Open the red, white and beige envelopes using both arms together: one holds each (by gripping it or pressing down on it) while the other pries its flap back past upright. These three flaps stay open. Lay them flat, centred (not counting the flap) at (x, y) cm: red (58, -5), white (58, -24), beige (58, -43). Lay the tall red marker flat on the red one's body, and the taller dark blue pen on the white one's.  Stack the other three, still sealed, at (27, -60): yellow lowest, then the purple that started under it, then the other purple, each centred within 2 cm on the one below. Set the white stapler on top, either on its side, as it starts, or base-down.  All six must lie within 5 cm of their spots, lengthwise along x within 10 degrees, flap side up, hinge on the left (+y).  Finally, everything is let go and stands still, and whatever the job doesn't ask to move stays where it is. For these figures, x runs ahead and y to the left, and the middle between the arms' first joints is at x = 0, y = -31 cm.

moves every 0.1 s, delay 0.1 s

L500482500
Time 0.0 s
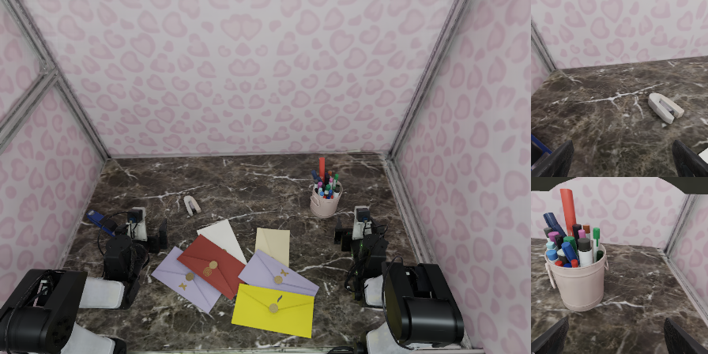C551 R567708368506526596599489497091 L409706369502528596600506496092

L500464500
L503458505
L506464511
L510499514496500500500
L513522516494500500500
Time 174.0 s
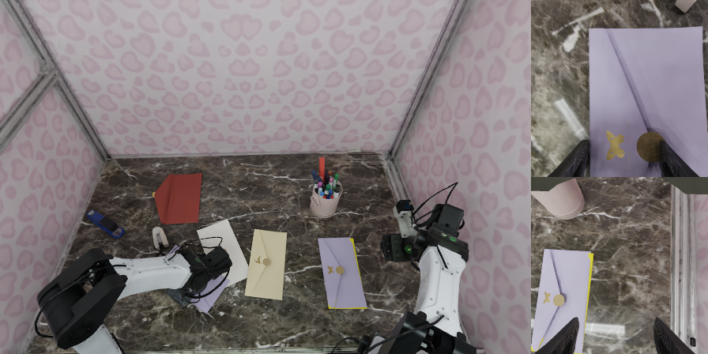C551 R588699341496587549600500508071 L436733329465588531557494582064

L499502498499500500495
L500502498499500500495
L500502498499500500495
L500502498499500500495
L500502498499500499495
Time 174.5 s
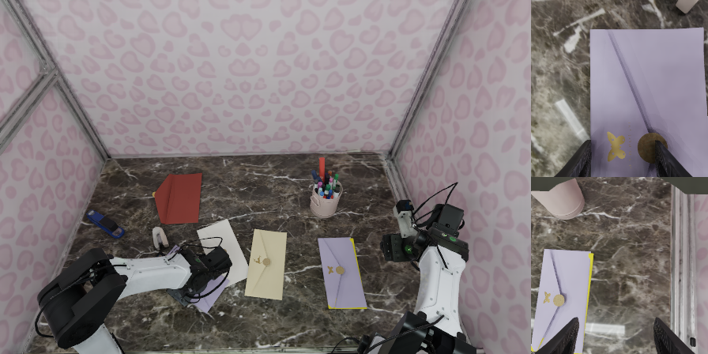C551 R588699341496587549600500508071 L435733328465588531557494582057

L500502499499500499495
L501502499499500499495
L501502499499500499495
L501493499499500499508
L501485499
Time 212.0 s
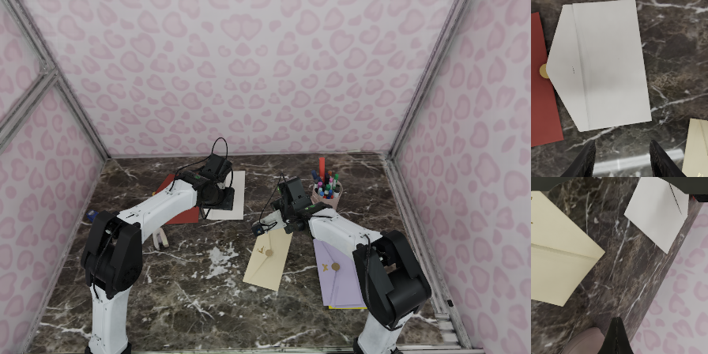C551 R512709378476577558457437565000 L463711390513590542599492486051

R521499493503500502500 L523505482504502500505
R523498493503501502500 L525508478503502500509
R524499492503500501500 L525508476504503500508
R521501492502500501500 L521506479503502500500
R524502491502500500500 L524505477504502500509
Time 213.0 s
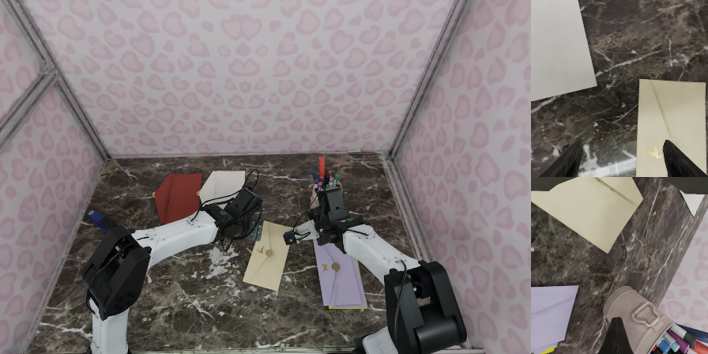C551 R538710368484580558465441573000 L483716369518587547597493476075

R517510493502499500500 L519506481
R511510497502498501500 L514504487503500500500
R508510498503497501500 L509506490
R506508501504497501500 L506507491501500501500
R503505503505497501500 L506505493
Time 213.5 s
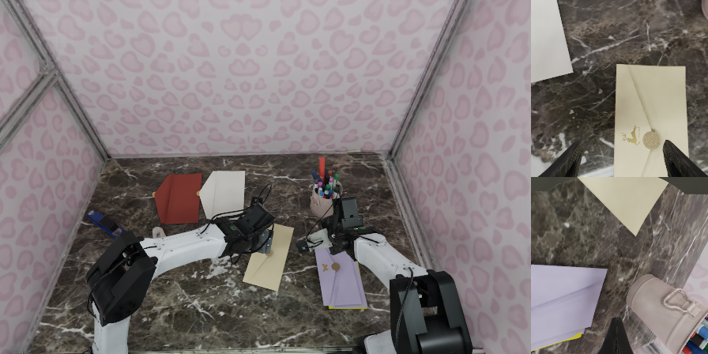C551 R547716362487583555468444577000 L490718362519585548596494473075

R501502505506497501500 L506505493
R501501506506497501500 L505506493501501501500
R502501506506497501500 L505506493
R502502506505497501500 L504507493
R501502506505497501500 L504505494
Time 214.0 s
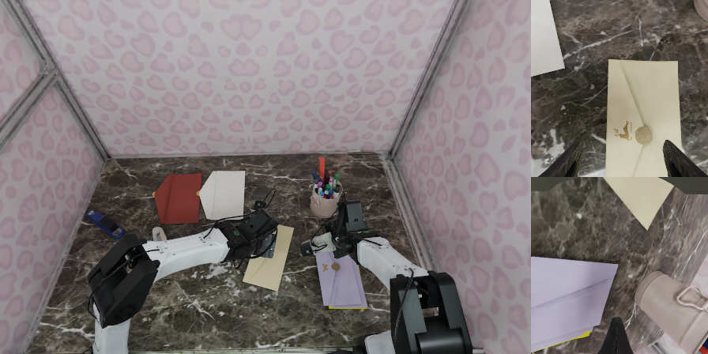C551 R550718361488583554468445577000 L492718359520585549596493473075

R498500506505497501500 L502505496
R496500506505497501500 L501506497
R495499507505497501500 L500506498
R495499507505497501500 L499506498
R495499507506497501500 L500506498
R495499507505497501500 L500506498
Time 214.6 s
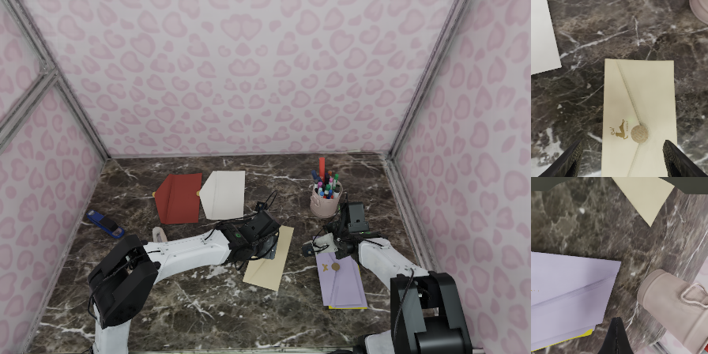C551 R551719361488583555468445577000 L493718358520584550596493473075

R496498506505497501500 L500506498
R497497507504497501500 L499506499
R498498504503498501500 L499506499
R499500502 L499505500
L499505500
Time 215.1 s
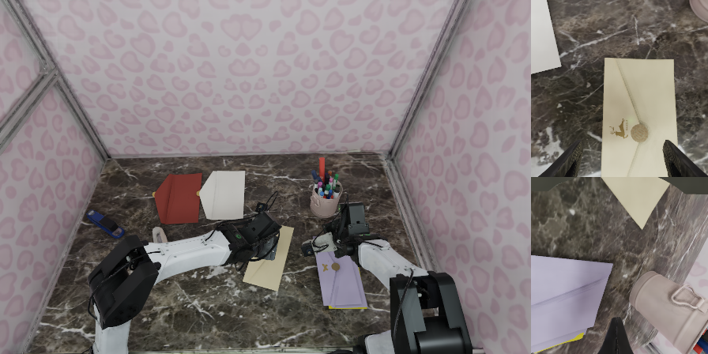C551 R550718363485580558466441573000 L494718358520584550596494472075

R501502499 L499504500
R501502499 L499504500
R501502499 L499504500
R501502499 L499504500
R501502499 L500504500
R501502499 L500502500
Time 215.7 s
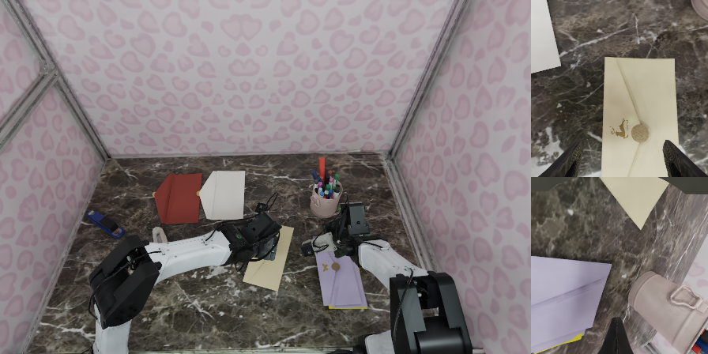C551 R549718363485580559466440573000 L493719358519585550596494472075

R500502499
R500502499
R500502499
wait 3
L501512500500501500500
L502522499500502500500
L503529499
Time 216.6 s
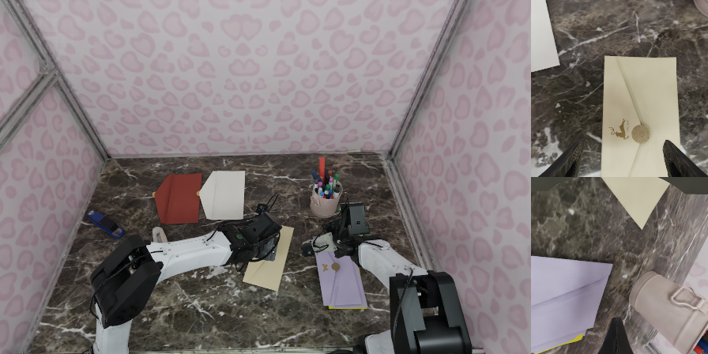C551 R550718363485580558466440573000 L494720358519585550596494472075

L502527498500503501500
L504520500501503499500
L505514501501503498500
L505510501501502498500
L504510500
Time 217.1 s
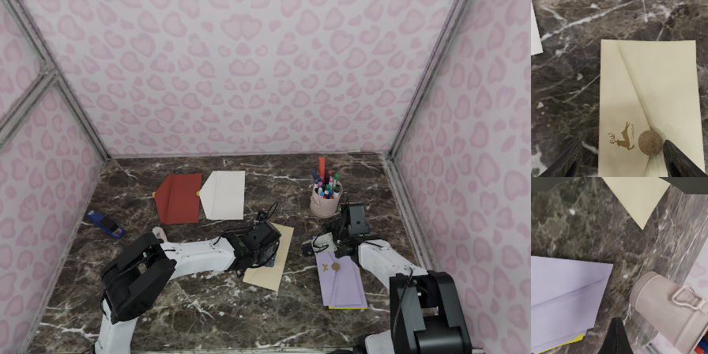C551 R550718363485580558466441573000 L493730358519585549596495471075

L503511499
L502510499
L500511497
L499510495
L498509495
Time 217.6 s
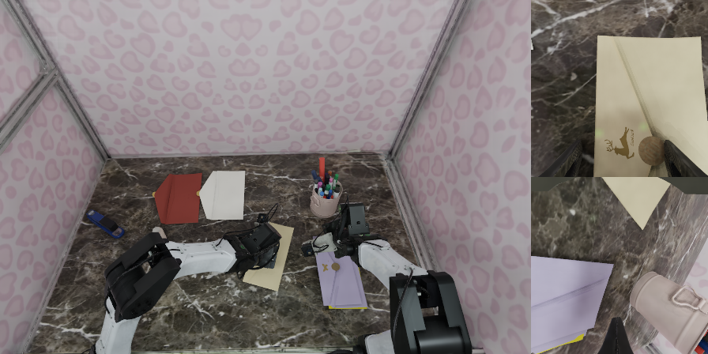C551 R550718363485580558467441573000 L493732358519585550596495471075

L500507496
L499507495
L498507494
L498507494
L498507494498502501500
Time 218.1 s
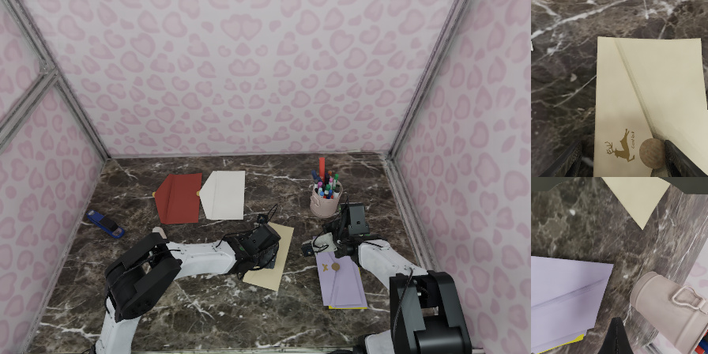C551 R550718363485580558467441573000 L494733358520583551596495471075

L498507494497502501500
L498507494497502501500
L497507494497501501500
L498507494497501501500
L498506494497501501500
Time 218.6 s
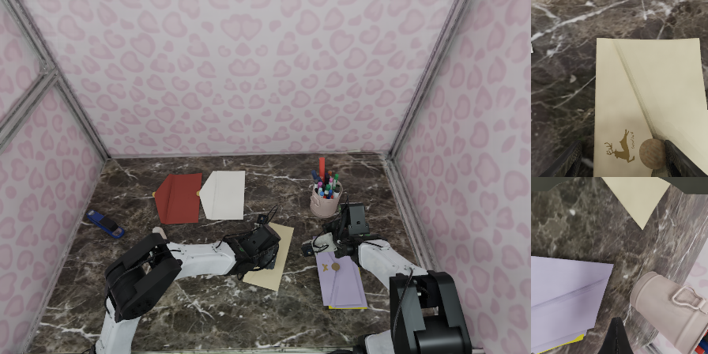C551 R550718363485580558467441573000 L494733358520583552595495470075

L497506495497500501500
L497506495497500501500
L497506495497500501500
L498505496497501501500
L498503497497501501500
L498503497497501501495
L499503497497501501495
L500503496497501500495
L501503496497501500495
L501503496497501500495
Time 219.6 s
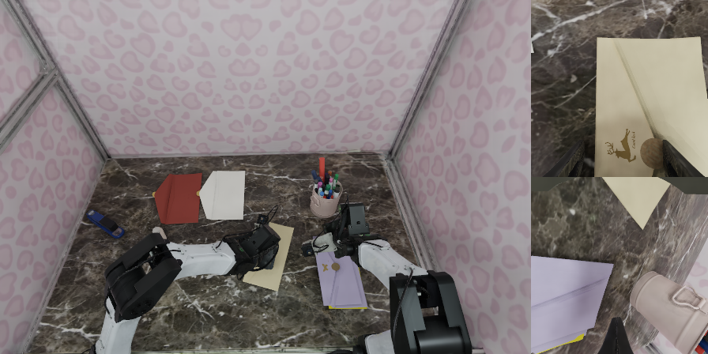C551 R550718363485580558467441573000 L494733358520583552595496470071

L501503496497500500495
L501503496497500500495
L501503496497500500495
L501503497497500500495
L501503497497500499495
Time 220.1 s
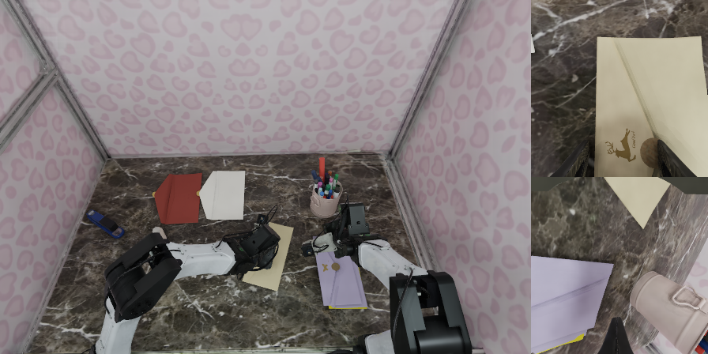C551 R550718363485580558467441573000 L493733358519583552595496470061

L501503497497500500495
L501503497497500499495
L501503497498500499495
L501503498498500499495
L501503497498500499495
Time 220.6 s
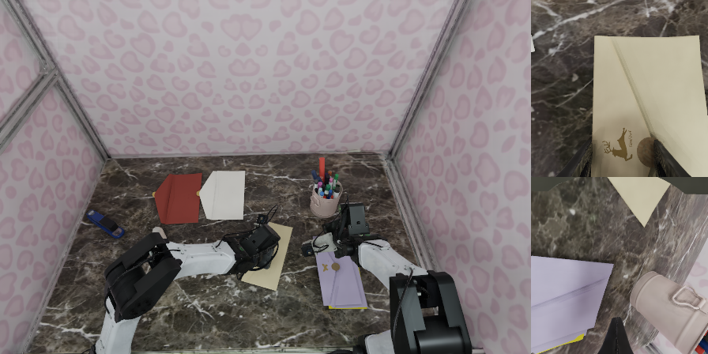C551 R550718363485580558467441573000 L493733358519584551595496470056

L501503498498500499495
L502494498498500499508
L502485498
L503477499
L502469502
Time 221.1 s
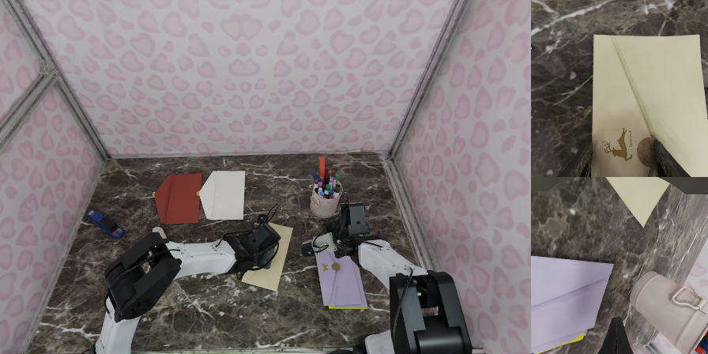C551 R550718363485580558467441573000 L493733357520585549595495470055

L501469504
L501470507505499499500
L502470510507499498500
L503470513508498498500
L503470514509498497500
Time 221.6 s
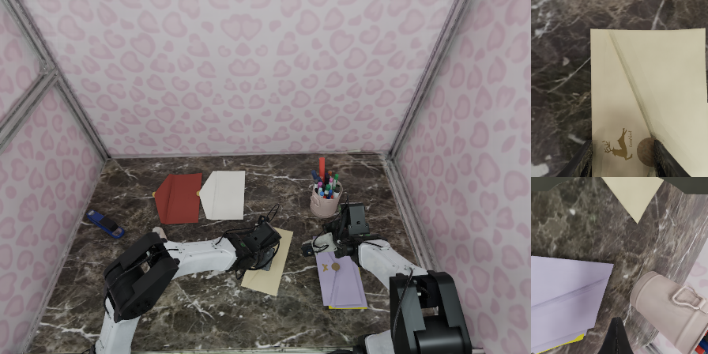C551 R550718363485580558467441573000 L493733354519589542595495469056

L504470515509498497500
L505471515510498497500
L505474515509498497500
L504482512508499498500
L503492508505499499500
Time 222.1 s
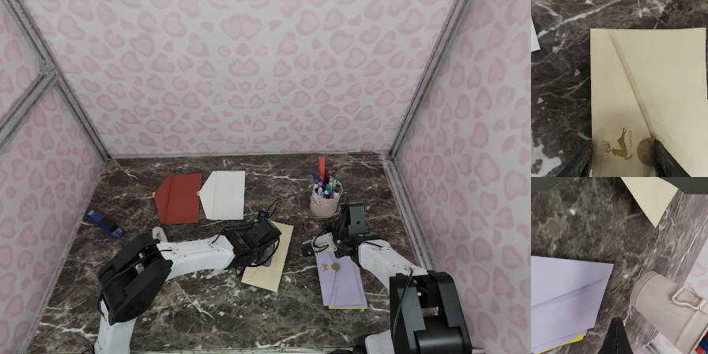C551 R550718363485580558467441573000 L493727356520587546595495470056

L502499504
L502501502
L502502501
L502502500
L501503499
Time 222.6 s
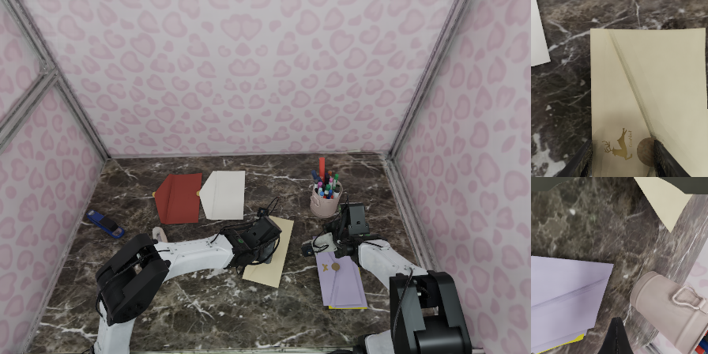C551 R550718363485580558467441573000 L494725358520585550595495471056

L501503499
L500503499
L500503499
L500503498
L500503499
L500503499
L501498513499498497500
L503492527498496495500
L504490535498495493500
L499497542497494494500
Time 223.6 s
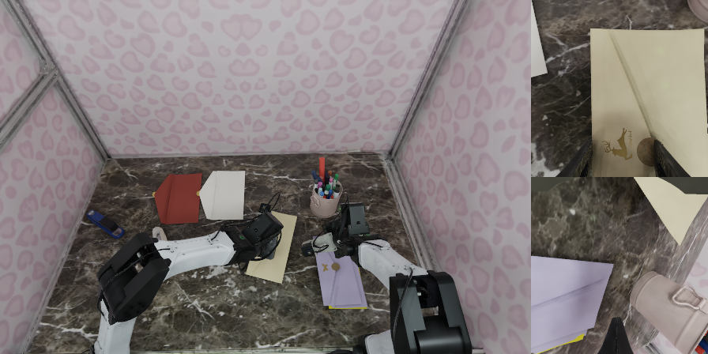C551 R550718363485580558467441573000 L497721363523583551595491471056

L494507540495493495500
L496513540494494495500
L496514526494496497500
L497512527494496496500
L498510530495495495500
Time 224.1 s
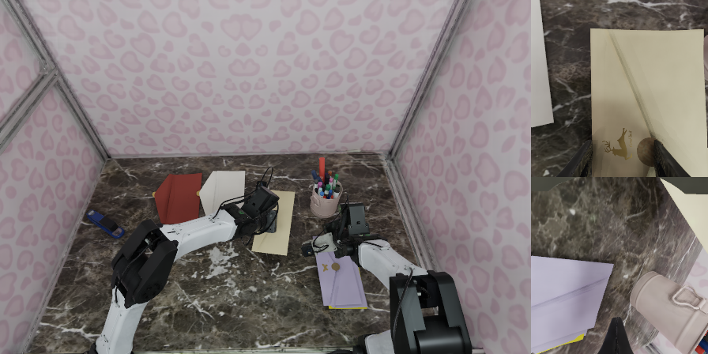C551 R550718363485580558467441573000 L498720380526581553596483479056

L500509539495494494500
L496511529495494495500
R499488496500499500500 L495514528494494495500
R498477491500497500500 L496515529494494495500
R497465488500496500500 L500514538494493493500
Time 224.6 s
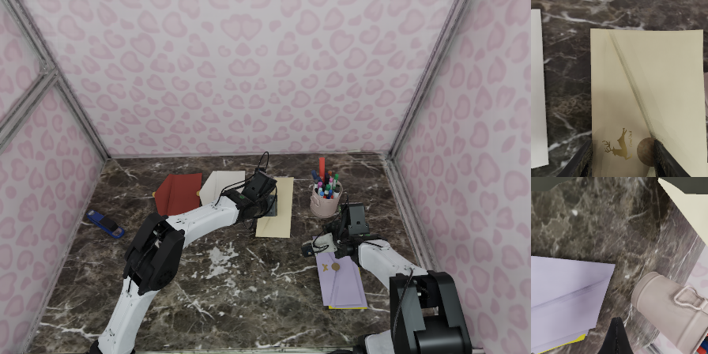C551 R550718362485581557467441574000 L499719392528579554596477483056

R497464494502496500500 L497515529494494495500
R486471508502494500500 L496523526493494495500
R476484517500493501500 L499530524493493495500
R469488525500493501500 L504535530493493493500
R467497528501493501500 L499534519493494495500
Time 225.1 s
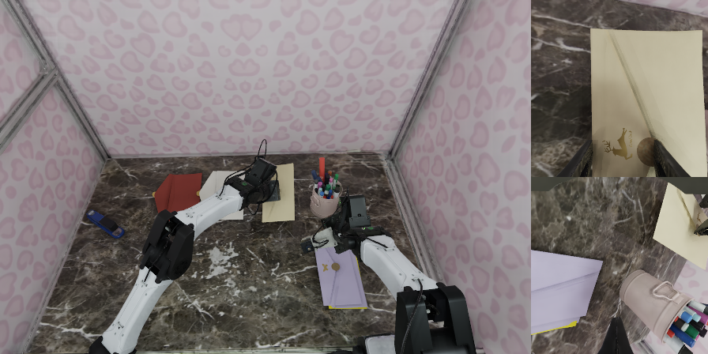C551 R546710363483581556463442572000 L502722408532576556594468490055

R469504530502495501500 L493530507493496498500
R471510533502496501500 L490523498493497499500
R480503528504498501500 L494515498496498499500
R478497532506497501500 L495516499496498499500
R476494535506497501500 L494518499496498499500
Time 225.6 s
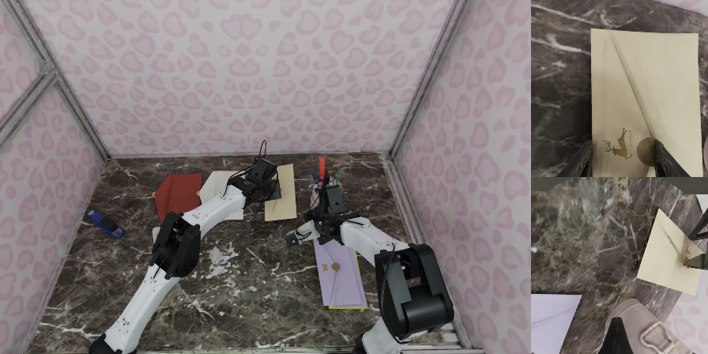C551 R536717371480584551457445572000 L503727412532577555594465494055

R471496538506496502500 L495518499496498499500
R477496529505497502500 L495518499496498499500
R481496524504498501500 L494519499496498499500
R483494522504498501500 L494520499496499500500
R482494523504498501500 L494520499496499500500
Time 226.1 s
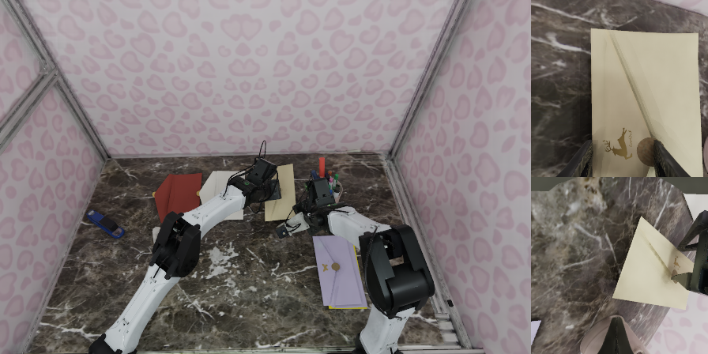C551 R528719380477582552454444569000 L503727412532577555593465494055

R485495519504498501500 L495520499496499500500
R487495517503498501500 L494520499496499500500
R488495516503498501500 L494520499496498500500
R488494515503498501500 L494520499496498500500
R488495513503498501500 L494520499496499500500
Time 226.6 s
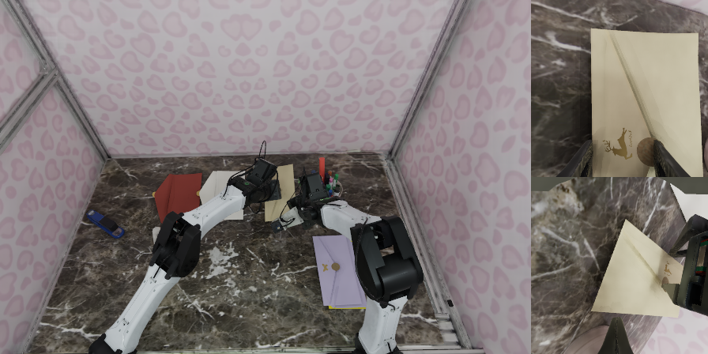C551 R525720385476582552453443568000 L503728411532577555593465494055

R488495512503498501500 L494519499497499500500
R489495512503498501500 L495515499
R491494511503499501500 L495511499
R493493509503499501500 L496506500
R493493508503499501500 L497506499
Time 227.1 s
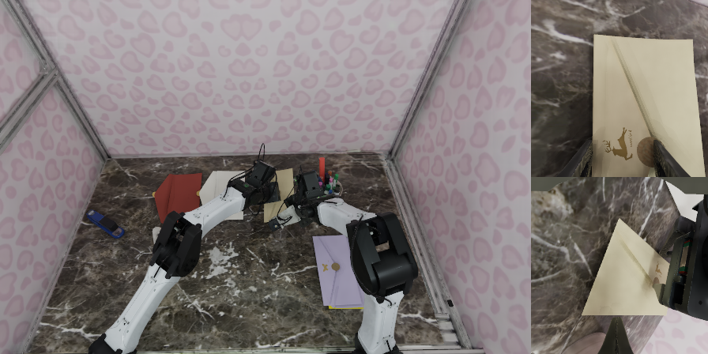C551 R523721387476582552452443567000 L502731411533577554593464496055

R494493507503499501500 L497506499
R494493507503499501500 L497506499
R494493507503499501500 L497506499
R494494507503499501500 L497506499
R496496505 L497506499
R499498502 L497506499
L497505499
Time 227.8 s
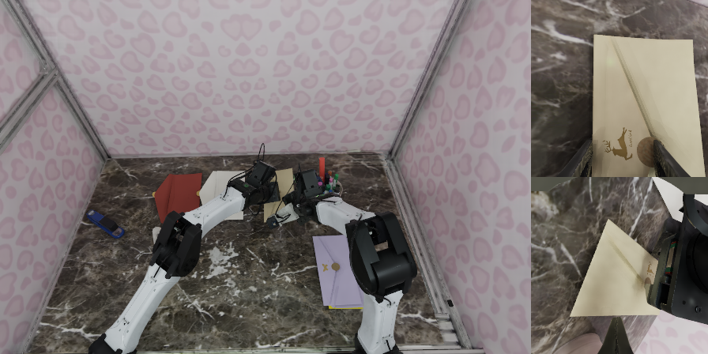C551 R521719389474580554452441565000 L502731412533577554593463496055

L498505498
L498505498
L498505498
L498505498
L498505498
L498505498
L498505498
R501512500 L498505498
R502523500 L498505498
R503535499 L498505498
R504544496 L498505498
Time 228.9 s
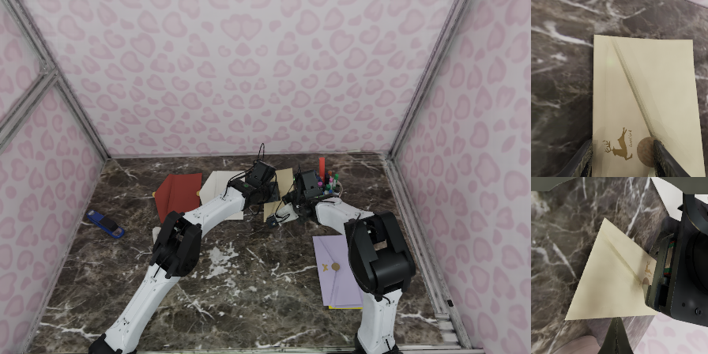C551 R521719390474579555453440564000 L502731412533577554593463496055

R504537496 L498505498
R503527499 L498505498
R502519499 L498503498498500494500
R503518498 L498500499497500487500
R503515496 L498498498496501481500
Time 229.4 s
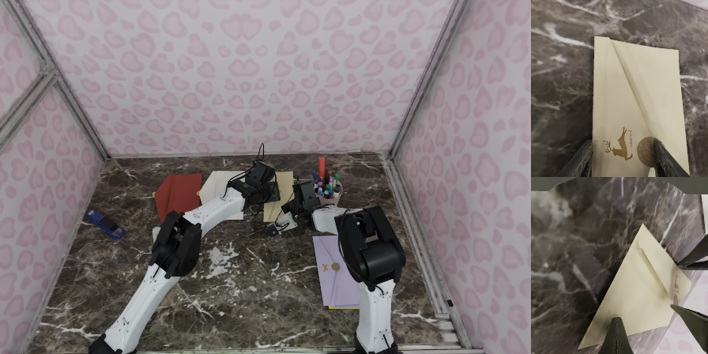C551 R521732390474580555452440564000 L502731412535576555592461495055

R503512495 L499496499496501477500
R504511494 L499495498496501476500
R504511493497500500500 L499496498496501475500
R505511493496500500500 L499495497496501475500
R504511493496500499500 L499495496496500475500
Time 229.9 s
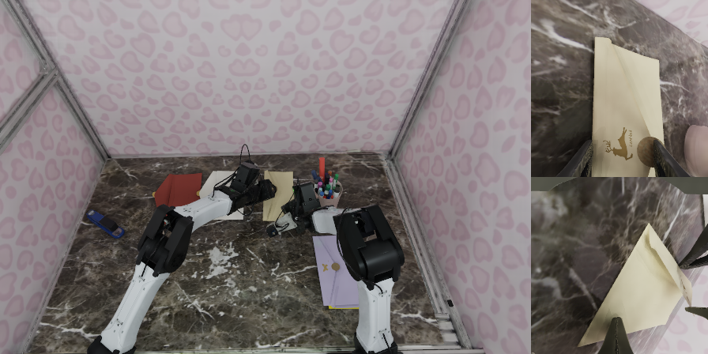C551 R521733391473578556452439563000 L501730413555564554578438494055

R504510493496500499500 L500495496495500476500
R504510493496500498500 L500495496495500476500
R504510493496500498500 L501496496496500483500
R504510492496501498500 L502497495496500490500
R504510492496501498500 L503498495496500496500
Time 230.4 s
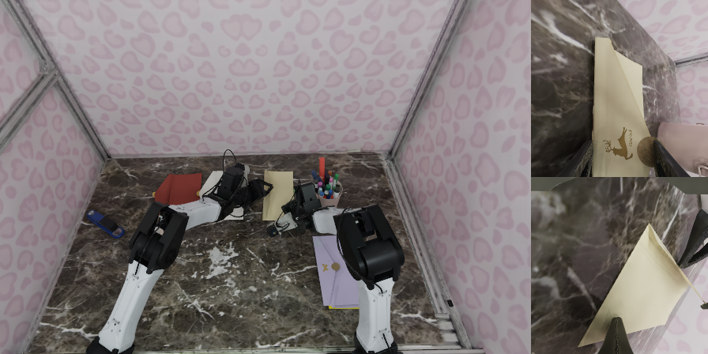C551 R521733391472578556453438562000 L499729413570547553558419495055

R504510493496501498500 L503500494495500498500
R504508494496501498500 L505496494496500500514
R504508494496501498500 L507492494496500501512
R503508494496501498500 L511488494497500509520
R503508494497501498500 L513487494497498518514
